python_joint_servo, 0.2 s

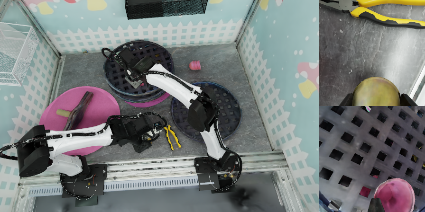R joints 48 119 117 -58 20 -3, 391 32 195, 57 10 -82, 59 -74 32, 1. L joints -69 83 50 -37 -1 0, 115 17 67, 13 -31 -94, -92 -38 0, 57. Camera -139 -50 899, 46 -1 -89, -6 -100 -2
right.servo_j([0.837, 2.080, 2.039, -1.006, 0.348, -0.052])
right.gripper.move(0.001)
left.servo_j([-1.210, 1.452, 0.877, -0.645, -0.019, -0.004])
left.gripper.move(0.057)

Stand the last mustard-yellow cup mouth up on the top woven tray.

right.servo_j([0.844, 2.108, 2.045, -1.013, 0.378, -0.050])
right.gripper.move(0.000)
left.servo_j([-1.212, 1.416, 0.928, -0.704, -0.015, 0.001])
left.gripper.move(0.045)
